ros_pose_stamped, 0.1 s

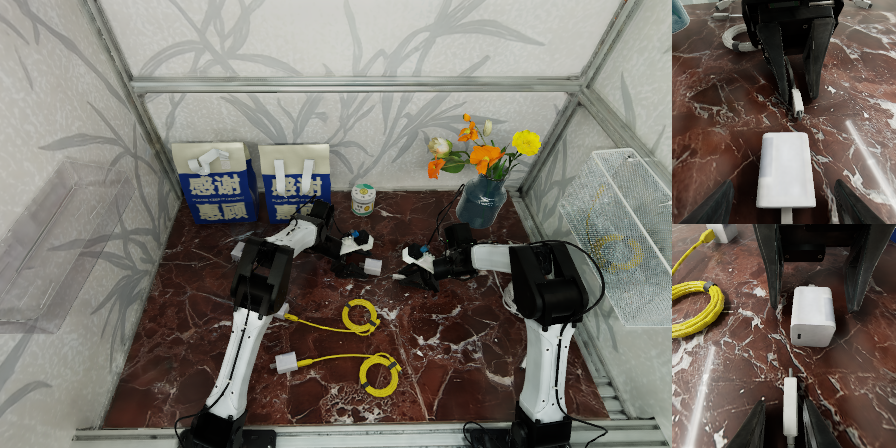R 405 -107 13, 6 86 -51, 100 -9 -3, 28. L 443 -5 22, -16 -86 -48, -98 19 0, 71. Camera -111 84 875, 63 -1 -77, 0 -100 1
right_pose: {position: {x: 0.4051, y: -0.1075, z: 0.0135}, orientation: {x: -0.648, y: -0.580, z: -0.355, w: 0.343}}
right_gripper: {position: 0.0283}
left_pose: {position: {x: 0.4426, y: -0.0050, z: 0.0219}, orientation: {x: 0.547, y: -0.664, z: 0.326, w: 0.392}}
left_gripper: {position: 0.0714}

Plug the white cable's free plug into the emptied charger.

right_pose: {position: {x: 0.4077, y: -0.1087, z: 0.0126}, orientation: {x: -0.645, y: -0.583, z: -0.360, w: 0.337}}
right_gripper: {position: 0.0279}
left_pose: {position: {x: 0.4425, y: -0.0052, z: 0.0217}, orientation: {x: 0.548, y: -0.663, z: 0.323, w: 0.395}}
left_gripper: {position: 0.0722}
